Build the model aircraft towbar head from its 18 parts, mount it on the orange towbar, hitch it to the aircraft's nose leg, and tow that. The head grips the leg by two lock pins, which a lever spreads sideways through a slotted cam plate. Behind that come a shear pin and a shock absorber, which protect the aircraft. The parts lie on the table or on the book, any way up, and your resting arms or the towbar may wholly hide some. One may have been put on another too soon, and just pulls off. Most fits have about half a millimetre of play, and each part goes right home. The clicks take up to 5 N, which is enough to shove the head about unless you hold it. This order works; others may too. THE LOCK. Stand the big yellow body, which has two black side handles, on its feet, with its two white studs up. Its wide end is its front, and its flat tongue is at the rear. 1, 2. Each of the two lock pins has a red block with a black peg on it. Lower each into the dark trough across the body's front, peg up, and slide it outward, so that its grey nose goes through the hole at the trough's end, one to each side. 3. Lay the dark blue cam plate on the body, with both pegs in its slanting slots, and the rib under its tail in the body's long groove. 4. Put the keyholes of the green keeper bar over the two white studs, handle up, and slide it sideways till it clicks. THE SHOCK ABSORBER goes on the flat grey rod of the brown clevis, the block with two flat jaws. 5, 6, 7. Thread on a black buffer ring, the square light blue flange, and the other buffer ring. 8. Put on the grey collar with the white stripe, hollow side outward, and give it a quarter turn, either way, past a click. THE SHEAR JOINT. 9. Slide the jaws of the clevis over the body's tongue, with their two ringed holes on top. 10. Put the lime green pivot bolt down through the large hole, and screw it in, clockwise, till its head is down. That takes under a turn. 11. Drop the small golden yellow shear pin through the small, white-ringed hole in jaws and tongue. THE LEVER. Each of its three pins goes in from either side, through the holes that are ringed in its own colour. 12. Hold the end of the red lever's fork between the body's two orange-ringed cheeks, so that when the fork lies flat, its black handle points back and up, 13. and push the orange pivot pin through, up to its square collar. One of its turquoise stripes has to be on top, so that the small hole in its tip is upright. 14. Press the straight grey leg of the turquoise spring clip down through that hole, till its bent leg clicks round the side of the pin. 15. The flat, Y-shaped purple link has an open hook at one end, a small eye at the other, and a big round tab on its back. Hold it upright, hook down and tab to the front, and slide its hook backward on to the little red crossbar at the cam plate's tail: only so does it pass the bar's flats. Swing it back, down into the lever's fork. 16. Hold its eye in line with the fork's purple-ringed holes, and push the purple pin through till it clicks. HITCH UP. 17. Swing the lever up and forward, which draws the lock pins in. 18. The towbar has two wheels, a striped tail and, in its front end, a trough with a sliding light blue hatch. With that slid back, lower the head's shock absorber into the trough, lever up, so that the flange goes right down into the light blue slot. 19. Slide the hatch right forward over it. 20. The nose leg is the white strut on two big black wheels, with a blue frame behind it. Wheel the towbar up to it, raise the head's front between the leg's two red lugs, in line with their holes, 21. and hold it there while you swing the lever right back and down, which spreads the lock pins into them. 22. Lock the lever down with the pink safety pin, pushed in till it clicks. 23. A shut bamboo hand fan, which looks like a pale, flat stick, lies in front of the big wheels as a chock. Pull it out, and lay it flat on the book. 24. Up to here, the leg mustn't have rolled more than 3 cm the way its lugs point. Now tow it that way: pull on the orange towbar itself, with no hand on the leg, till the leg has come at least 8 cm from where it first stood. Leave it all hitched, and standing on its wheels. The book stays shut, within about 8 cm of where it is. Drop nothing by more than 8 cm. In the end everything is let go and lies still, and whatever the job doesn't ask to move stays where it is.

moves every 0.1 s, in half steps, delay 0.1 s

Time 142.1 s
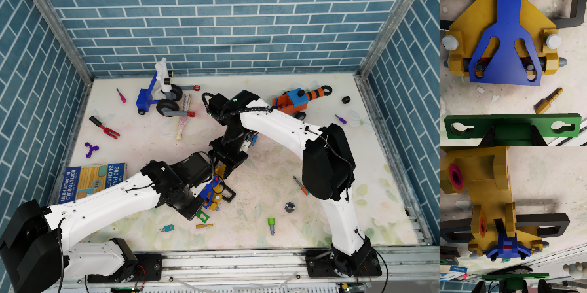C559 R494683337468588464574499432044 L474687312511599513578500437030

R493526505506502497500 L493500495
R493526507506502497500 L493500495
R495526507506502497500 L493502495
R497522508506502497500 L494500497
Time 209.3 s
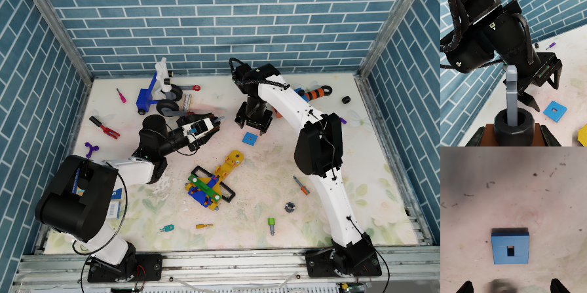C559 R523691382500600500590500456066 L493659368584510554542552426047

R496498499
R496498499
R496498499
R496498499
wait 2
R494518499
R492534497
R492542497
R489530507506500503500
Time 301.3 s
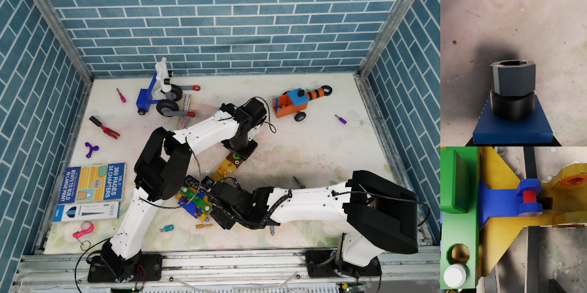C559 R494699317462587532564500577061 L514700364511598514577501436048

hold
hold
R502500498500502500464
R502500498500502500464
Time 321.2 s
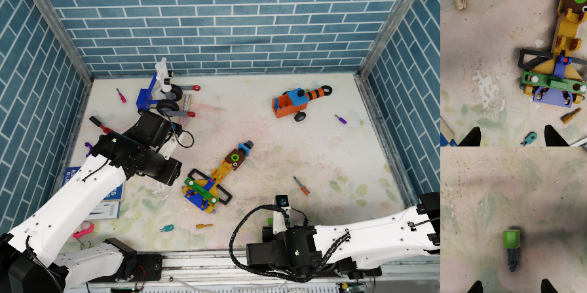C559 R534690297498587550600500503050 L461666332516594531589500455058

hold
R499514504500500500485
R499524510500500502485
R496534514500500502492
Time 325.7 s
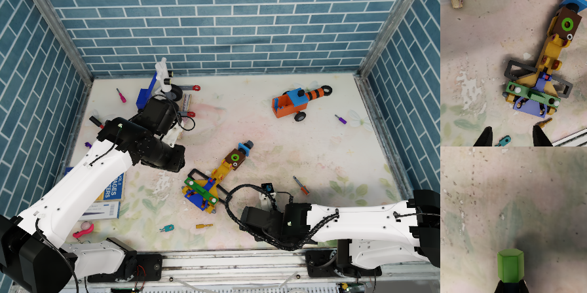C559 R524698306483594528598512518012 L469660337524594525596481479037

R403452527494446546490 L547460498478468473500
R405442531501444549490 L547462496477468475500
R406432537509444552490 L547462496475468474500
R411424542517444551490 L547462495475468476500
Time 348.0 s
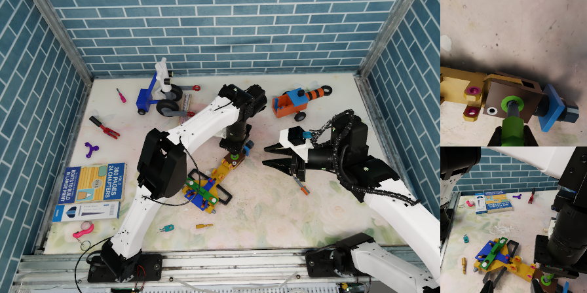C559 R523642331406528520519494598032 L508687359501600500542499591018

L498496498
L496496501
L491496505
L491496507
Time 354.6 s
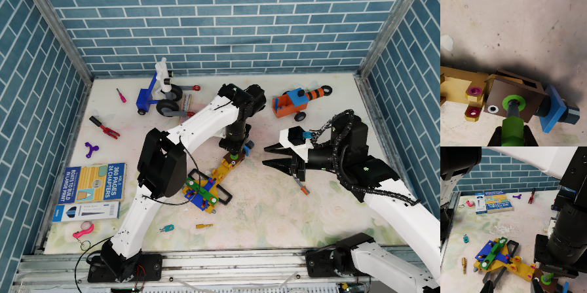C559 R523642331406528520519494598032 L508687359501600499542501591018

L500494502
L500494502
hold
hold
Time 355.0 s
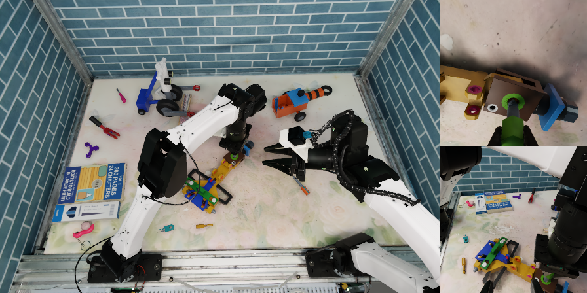C559 R523642331406528520519494598032 L508687359501600499542500591018

L500500500
L500500500502502502490
L500502502
L500504500
L500504500
L502506500
L502506500
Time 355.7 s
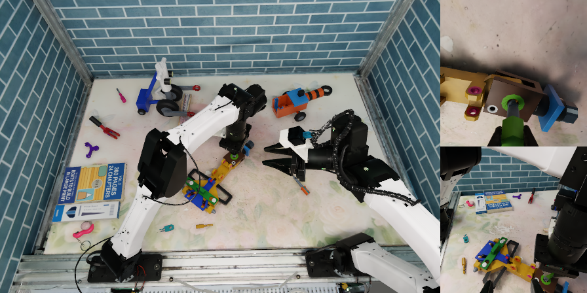C559 R523642331406528520519494598032 L507687359500600500542500591018

L502508500
L502510500
L502510500
L498514498500500502490
L494516497497500504490
L498516502500500502490
L501512506
L506512501500500500490
L508512497498502498490
L505514495498502500490
L501514494496500501490
L500512498498500500490
L502510502
L502510502
L502512502
L502512502
L502512500
L502512502
L502512502
L502510502
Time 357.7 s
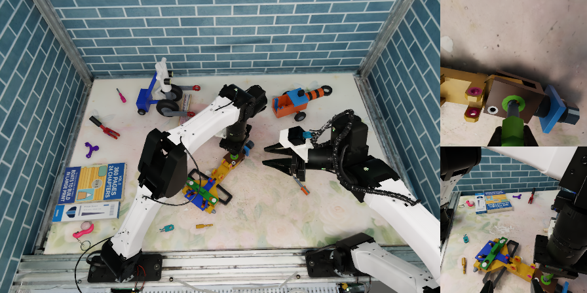C559 R523642331406528520519494598032 L507688359500600500543501590018

L502508500
hold
hold
hold
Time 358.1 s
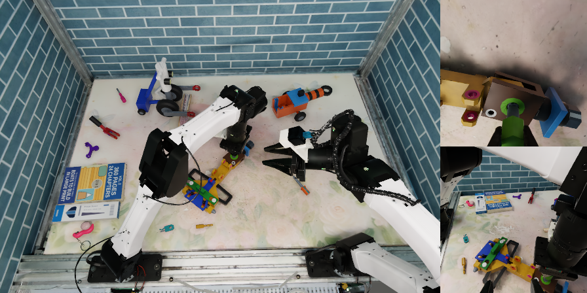C559 R523642331406528520519494598032 L508689359500600499543501590018

hold
L501502496
L501502494500502498490
L501500494
L500492498
L500484500
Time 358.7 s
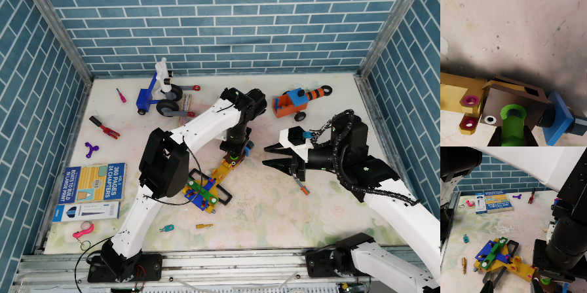C559 R523642331406528520519494598032 L508691358499600499543501590018

L500482500
L500482500
L500482498
L500484498
L500484500
L500486500
L500490500
L500496498
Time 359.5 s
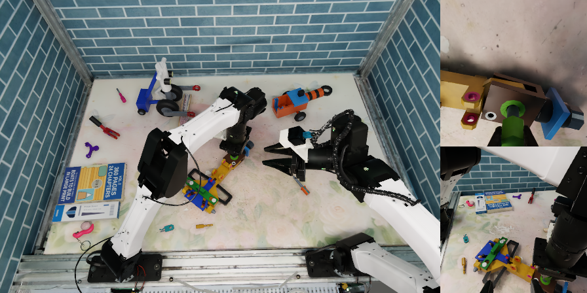C559 R523642331406528520519494598032 L508689358501600500543500590018

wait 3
L498502498
hold
L498504498
L500504498
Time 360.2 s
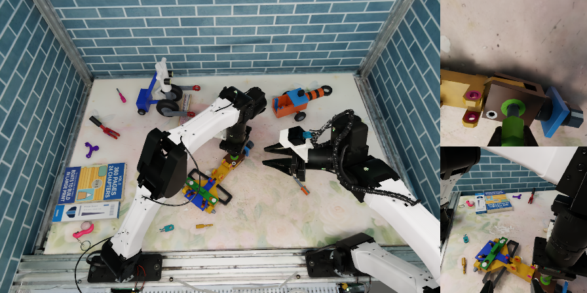C559 R523642331406528520519494598032 L508689358501600500543500590018

L500506500
L500508500
L500508500
L500508500
L502508500
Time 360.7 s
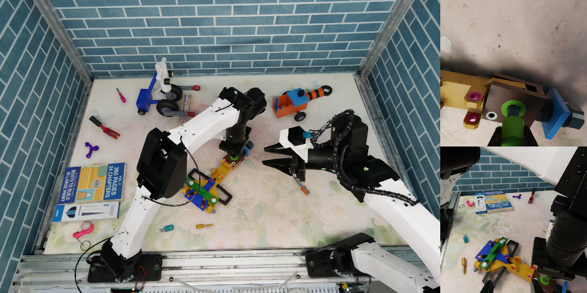C559 R523642331406528520519494598032 L507689358500600499543500590018

L502508500
L498512500
L494514497499500504490
L498514502
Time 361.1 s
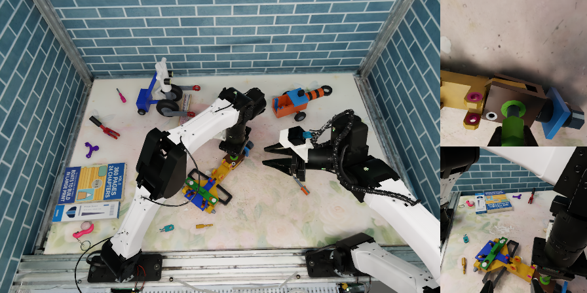C559 R523642331406528520519494598032 L507689358501600500543500590018

L499514506502500502490
L504514503500500500490
L508514499
L503516496498500502490
L499516494495500503490
L500514498498500502490
L502512502500500502490
L502518502
L502522502
L502522502
L502522500
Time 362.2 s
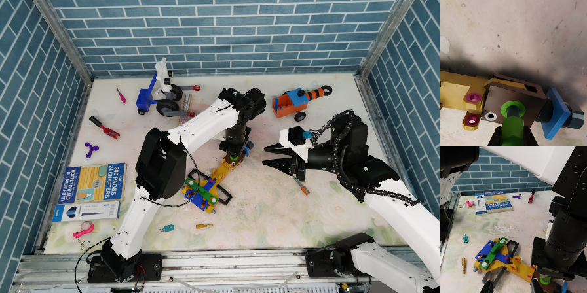C559 R523642331406528520519494598032 L507690358501600500543499590018

L500520500
L500518500
L500516500
L500514500
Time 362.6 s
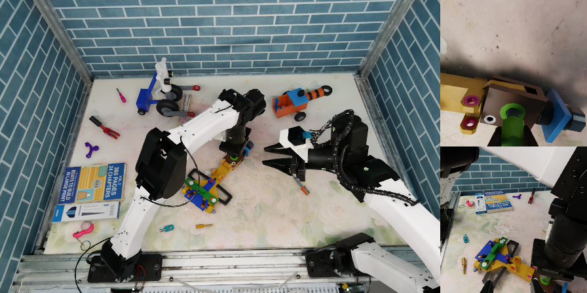C559 R523642331406528520519494598032 L508690358501600500543499590018

L500514500
L500514500
L500512500
L500512500
L500510500
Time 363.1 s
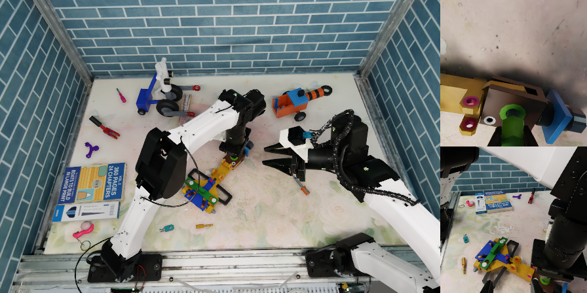C559 R523642331406528520519494598032 L508691358501600500543499590018

L500510500
L500510500
L500510500
L500506500
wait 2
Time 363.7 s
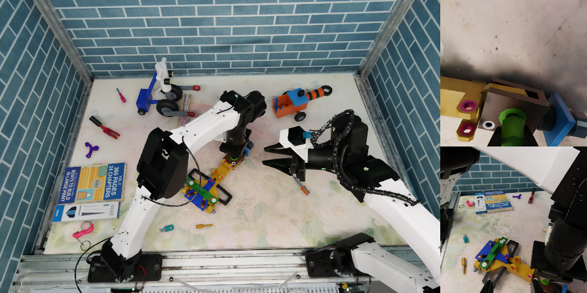C559 R523642331406528520519494598032 L508692358500600500543500590018

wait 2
L500498500500536500490
L498500500500572500490
L498500498502602500490
L498500498502616500490
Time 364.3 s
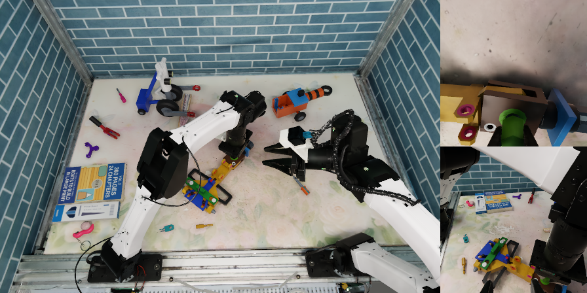C559 R523642331406528520519494598032 L508692358500600500563500578018

L498500500502624500490
L496498499502628500490
L496498499502630500490
L496498499502632500490
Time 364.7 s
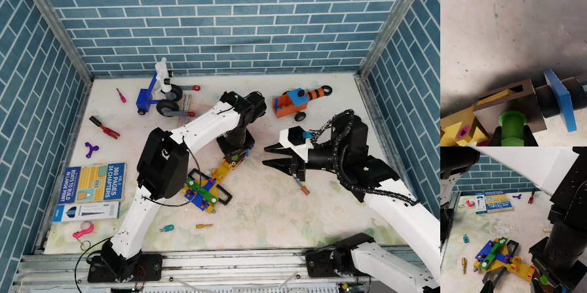C559 R523642331406528520519494598032 L508693358500600500598500522018

L496498499502632500490
L496498499502632500490
L496498501502632500490
L496498501502632500490
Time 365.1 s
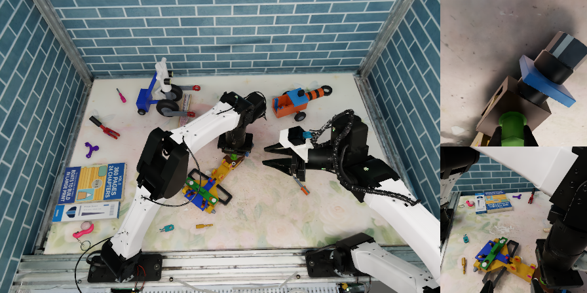C559 R523642331406528520519494598032 L508693357500600501595501468018

L496498501502632500490
L496498501500632500490
L495498503500632500490
L495498503502632500490
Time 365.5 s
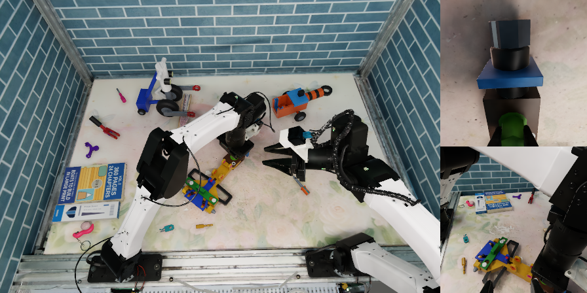C559 R523642331406528520519494598032 L507693357500600501558501418018

L497498504500632500490
L498498502500632500490
L498496502500596500490
L498496502500560498490
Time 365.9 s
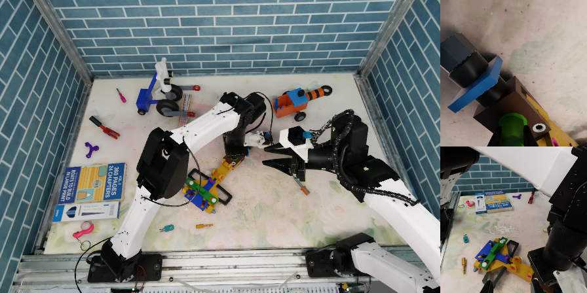C559 R523642331406528520519494598032 L507693357500600502502502400018

L498496502498532498490
L496496501500518500490
L496496501500512500490
L496496501500508500490
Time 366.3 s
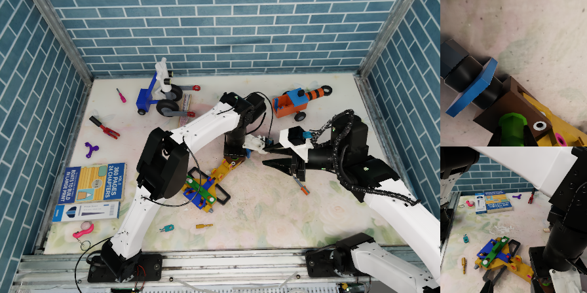C559 R523642331406528520519494598032 L507693357501600501490501400018

L494496501
L496496501
L496496501
L496496501
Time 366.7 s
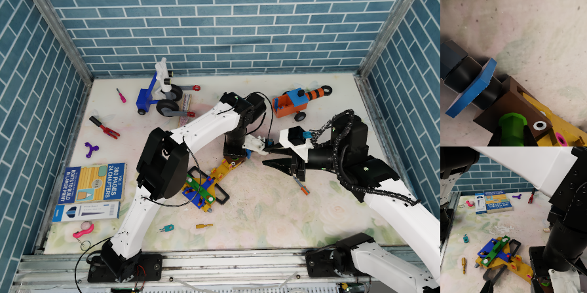C559 R523642331406528520519494598032 L508693357501600501487501401018

L496496501
L496496501
L496496499
L496496499
L496496499
L496498499
L498498500
L498498500
L498498500
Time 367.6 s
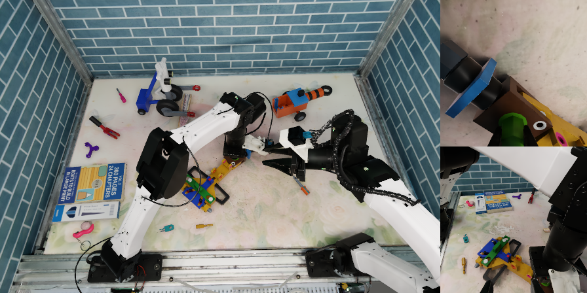C559 R523642331406528520519494598032 L508693357501600501487501401018

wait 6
L498498500498466500490
L498498498498434500490
L498498498498438500490
L500498500500456500490
L500498500500474500490
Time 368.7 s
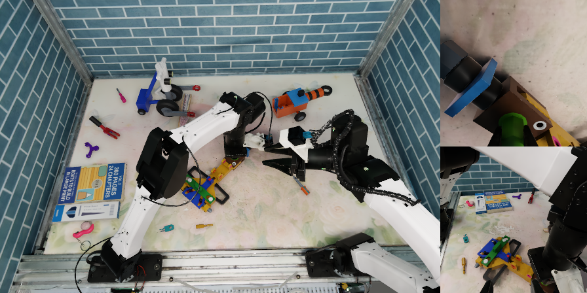C559 R523642331406528520519494598032 L507693357501600501509500400018

L500498500500484500490
L500498500500488500490
L500498500500492500490
L500498500500494500490
